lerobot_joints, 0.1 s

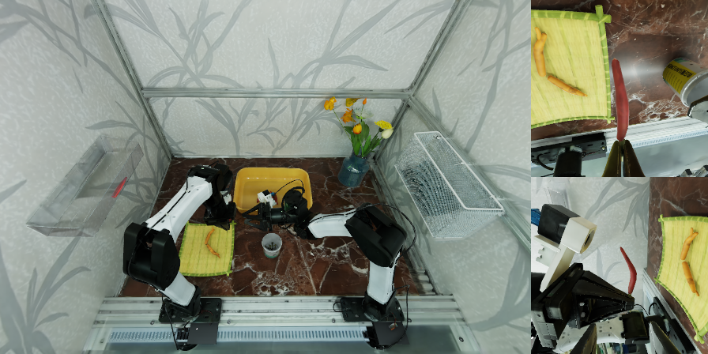R joints 45 111 55 47 -47 87, 259 121 177, -3 99 -11, -5 -11 -99, 43. L joints -17 91 80 -83 11 -17, 232 191 168, -15 -17 -97, 1 -98 17, 2. Camera -128 59 868, 64 -1 -76, 0 -100 0
{"right_j1.pos": 44.6, "right_j2.pos": 111.1, "right_j3.pos": 55.0, "right_j4.pos": 47.0, "right_j5.pos": -46.7, "right_j6.pos": 86.6, "right_grip.pos": 46, "left_j1.pos": -17.0, "left_j2.pos": 91.0, "left_j3.pos": 80.0, "left_j4.pos": -83.1, "left_j5.pos": 11.2, "left_j6.pos": -17.5, "left_grip.pos": 2}

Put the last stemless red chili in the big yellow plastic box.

{"right_j1.pos": 47.3, "right_j2.pos": 116.8, "right_j3.pos": 60.5, "right_j4.pos": 45.6, "right_j5.pos": -42.8, "right_j6.pos": 90.7, "right_grip.pos": 47, "left_j1.pos": -17.0, "left_j2.pos": 91.0, "left_j3.pos": 80.0, "left_j4.pos": -83.1, "left_j5.pos": 11.2, "left_j6.pos": -17.5, "left_grip.pos": 0}
